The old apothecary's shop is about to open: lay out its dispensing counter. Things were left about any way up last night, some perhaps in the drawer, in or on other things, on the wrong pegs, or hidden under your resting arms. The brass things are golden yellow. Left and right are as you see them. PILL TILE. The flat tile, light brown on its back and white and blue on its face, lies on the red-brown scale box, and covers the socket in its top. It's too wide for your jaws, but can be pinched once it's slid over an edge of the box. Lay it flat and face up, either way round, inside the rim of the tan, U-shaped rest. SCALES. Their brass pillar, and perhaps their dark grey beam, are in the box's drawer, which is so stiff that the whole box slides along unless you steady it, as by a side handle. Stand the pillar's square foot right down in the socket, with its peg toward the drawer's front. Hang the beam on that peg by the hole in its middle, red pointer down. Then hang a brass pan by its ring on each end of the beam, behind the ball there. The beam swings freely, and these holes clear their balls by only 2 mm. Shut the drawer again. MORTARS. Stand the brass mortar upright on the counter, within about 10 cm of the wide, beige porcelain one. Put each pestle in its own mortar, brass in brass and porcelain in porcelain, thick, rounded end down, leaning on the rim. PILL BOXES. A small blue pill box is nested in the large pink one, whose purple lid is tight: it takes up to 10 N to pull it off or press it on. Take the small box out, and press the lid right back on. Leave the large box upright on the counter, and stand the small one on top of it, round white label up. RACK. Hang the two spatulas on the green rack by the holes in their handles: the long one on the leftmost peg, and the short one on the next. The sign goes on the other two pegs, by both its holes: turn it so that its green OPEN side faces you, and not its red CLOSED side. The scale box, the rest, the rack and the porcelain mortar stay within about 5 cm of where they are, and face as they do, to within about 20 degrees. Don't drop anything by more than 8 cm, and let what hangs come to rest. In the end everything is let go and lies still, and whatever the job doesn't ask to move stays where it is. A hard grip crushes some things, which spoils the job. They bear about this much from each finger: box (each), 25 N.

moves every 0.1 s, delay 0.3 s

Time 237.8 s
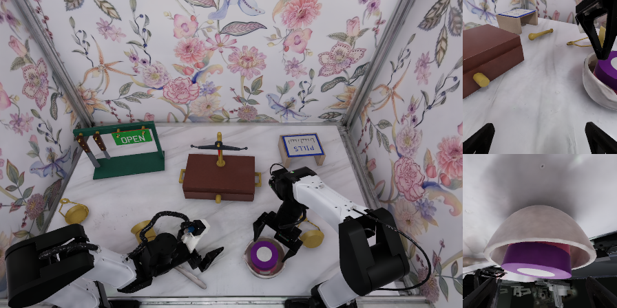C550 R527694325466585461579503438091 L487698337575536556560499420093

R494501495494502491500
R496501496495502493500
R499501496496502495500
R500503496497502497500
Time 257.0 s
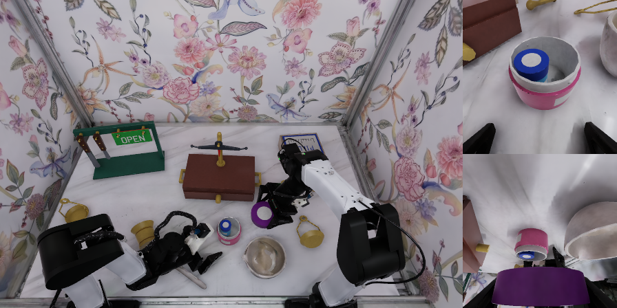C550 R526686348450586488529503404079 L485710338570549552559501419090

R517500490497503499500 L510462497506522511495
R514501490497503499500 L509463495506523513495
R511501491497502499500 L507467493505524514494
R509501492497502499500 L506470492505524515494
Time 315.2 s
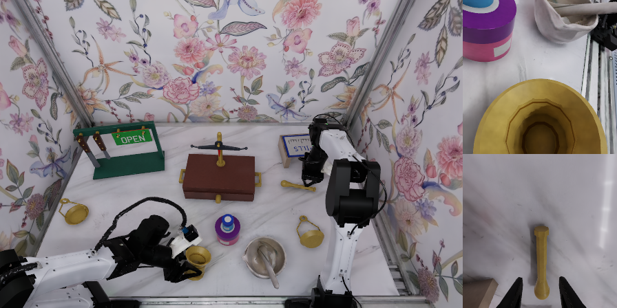C550 R568702390495600502480501402037 L476705318577564500532462413058

L538465497526526473490
L537465497526526473490
L534469499523522475490
L530473501521518477490
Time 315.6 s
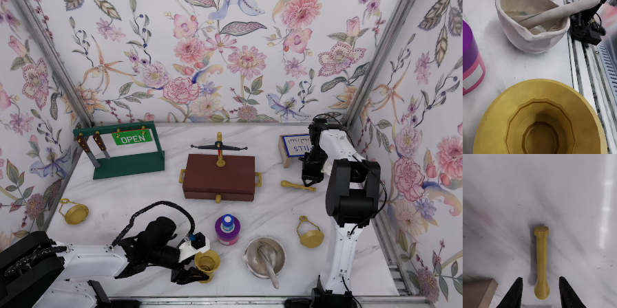C550 R568702390495600502480501402037 L484705315583555491507473404058

L526474503518514480490
L521477505515510483490
L518479506512507485490
L516482507510506487490
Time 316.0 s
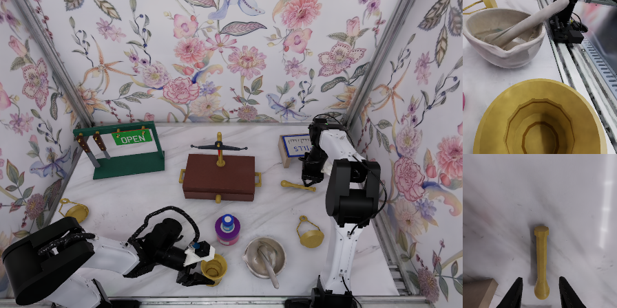C550 R568702390495600502480501402037 L489706313587547482488485402058

L515484506509505488490
L513487506508504489490
L512487506507504490490
L510487505506503491490
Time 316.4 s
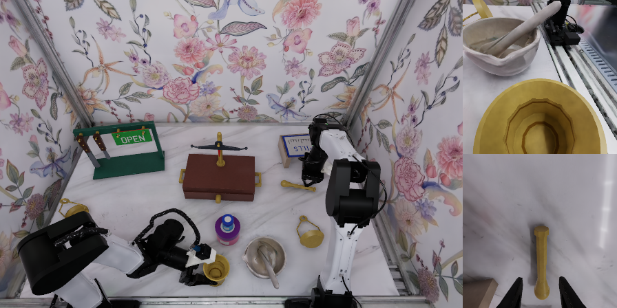C550 R568702390495600502480501402037 L491706312588543481483490402058

L509487505506503492490
L508487504506503493490
L508486504505503493490
L508487504505502493490
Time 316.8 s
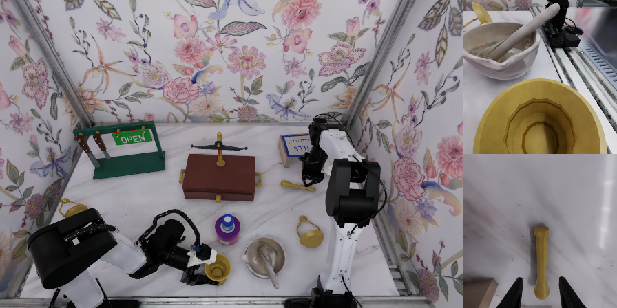C550 R568702390495600502480501402037 L492706313589541480482493402058

L508487504505502493490
L507487504505502494490
L507487504504502494490
L506487503504502495490
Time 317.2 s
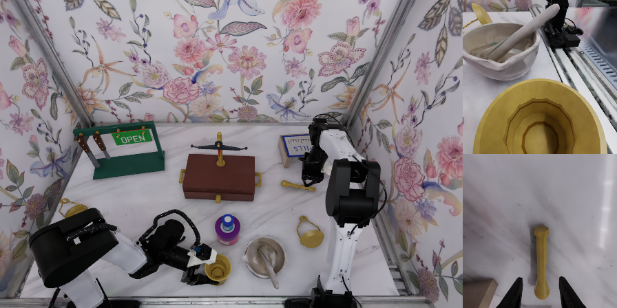C550 R568702390495600502480501402037 L492706313589540480481493402058

L505489503503502495490
L503492502502501497490
L501495501
L501497500
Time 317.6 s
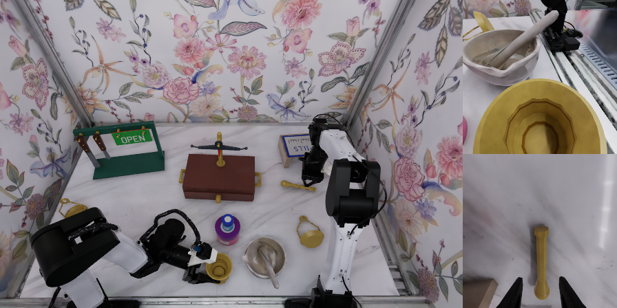C550 R568702390495600502480501402037 L494705313590538480480497402058

L501498501
L501498501
L500498501
hold
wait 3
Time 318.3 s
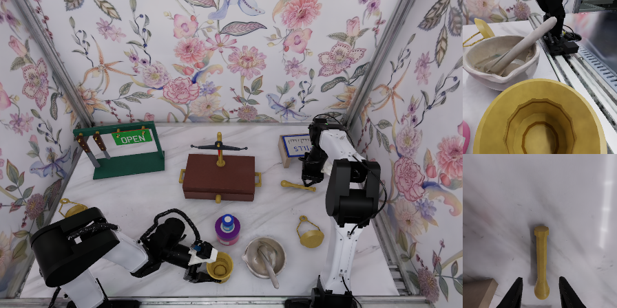C550 R568702390495600502480501402037 L494703314591536480479498402058

hold
L505504499
L509506497
L509506498499500501490
L510509500
L509510502497497502490
L509512502497497502490
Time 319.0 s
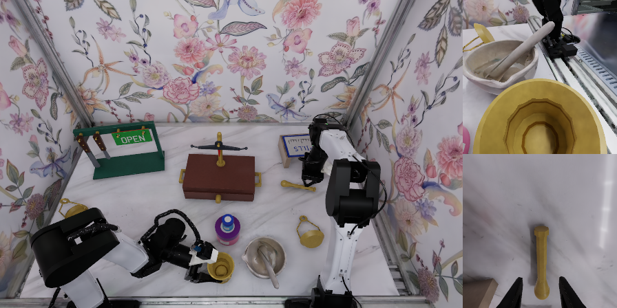C550 R568702390495600502480501402037 L496703313591535478477500403058

L508512502497497502490
L506512503498497502490
L505512504499497502490
L503511503500497502490
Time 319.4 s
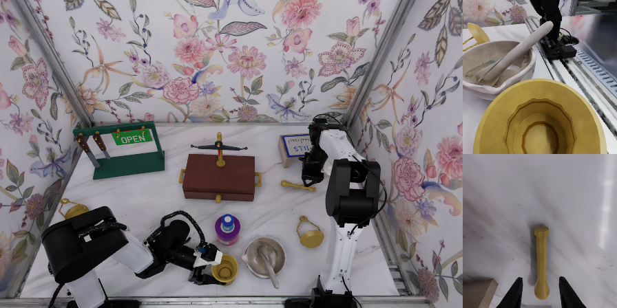C550 R568702390495600502480501402037 L498704312591535477476498403058

L502510503500497502490
L502508503500497502490
L501508503499497502490
L501509503499497502490
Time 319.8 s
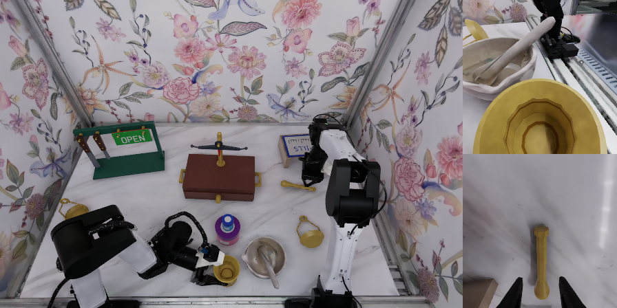C550 R568702390495600502480501402037 L499705312591535477476497403058

L500509503499497502529
L500508502499498502529
L500504501499499501524
L498506500498499503500
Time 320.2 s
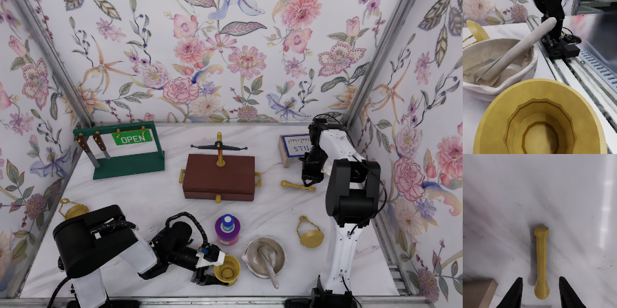C550 R568702390495600502480501402037 L500706312591534478477498403060

L497509499498499504500
L497508498498499504500
L497508498498500504500
L496507498498500503500
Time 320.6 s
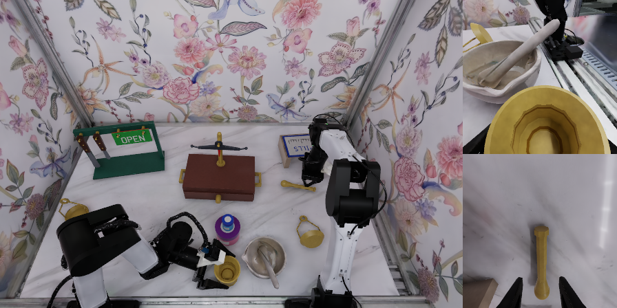C550 R568702390495600502480501402037 L500705313592533479478499402085

L497505499498500502500
L498503499
L498502499
hold
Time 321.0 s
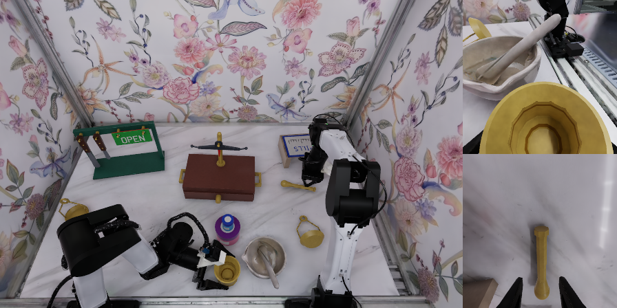C550 R568702390495600502480501402037 L500707313591535479479498402085

hold
hold
hold
hold
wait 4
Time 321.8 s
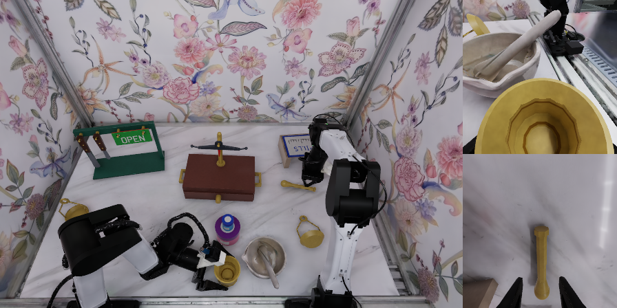C550 R568702390495600502480501402037 L500707312591536479479497402085

R500509500 L492496502
R500518500 L483493504
R499525500500499500500 L476489506
R499528501 L474484506
R499526503 L475483504502503498505
R500524503 L473487501501504500505
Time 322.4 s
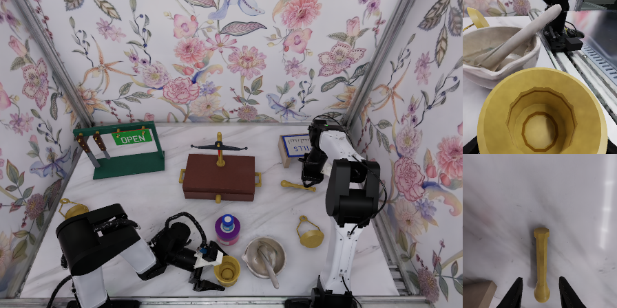C550 R568704390495600502480501402037 L496708313591537479480494402085

R500517502 L470487502501502500500
R500511502 L466486503500501500500
R500507501 L465483508500496499493
R500506500 L466481512499493499493
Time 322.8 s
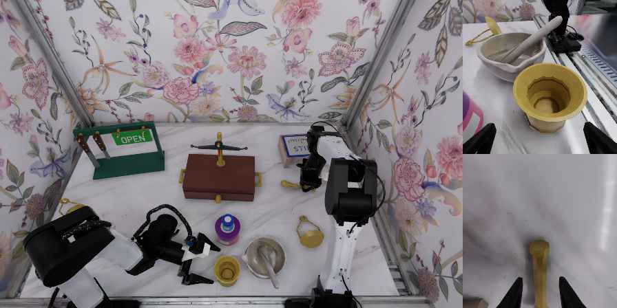C550 R568710390495600502480501402037 L488703317592535482482497402090

R500507499 L468480512499491499500
R500507498 L469480513498490498492
R500506498 L469481513497489498492
R500504499 L469481514496488498500
